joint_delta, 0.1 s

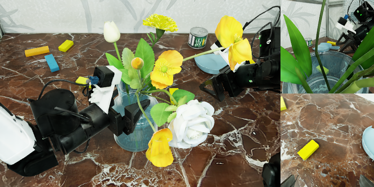R joints -6 74 33 -6 -35 -32, 320 -242 100, 60 51 -61, 64 -77 -1, 96. L joints -60 89 15 75 -12 0, 210 -9 161, 64 -77 -1, -77 -64 1, 79. Camera -187 -5 562, 71 -4 -71, -5 -100 0

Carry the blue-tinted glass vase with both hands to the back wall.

R543518382731292455501 L500500500500501500484
